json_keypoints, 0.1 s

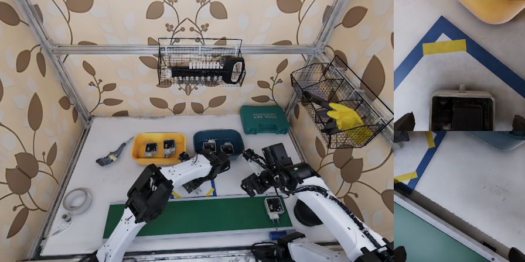R 242 -228 150, 40 22 -89, 49 -87 0, 94. L 328 0 40, 36 34 -87, 64 -77 -3, 91. Camera -107 30 867, 65 -7 -76, -9 -100 2
{"right": {"points": [194.1, -255.2, 257.3, 213.7, -178.6, 150.6, 269.4, -277.9, 150.2]}, "left": {"points": [285.1, -40.1, 144.7, 363.7, -42.6, 38.4, 292.8, 43.1, 42.2]}}

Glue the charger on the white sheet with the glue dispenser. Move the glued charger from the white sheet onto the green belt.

{"right": {"points": [194.2, -255.2, 257.3, 213.5, -178.2, 150.6, 269.6, -278.3, 150.2]}, "left": {"points": [281.9, -36.4, 171.5, 362.6, -44.9, 67.0, 294.4, 43.4, 66.7]}}
